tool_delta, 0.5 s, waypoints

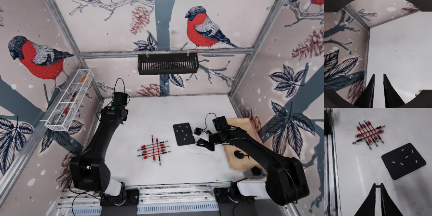R 209 770 356, -62 77 13, 28 6 96, 12. L -277 646 489, -41 73 55, 89 45 7, 19. Camera 891, -1 77 64, 100 1 0

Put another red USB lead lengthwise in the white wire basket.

R521499488499510492488 L463575490486497486501
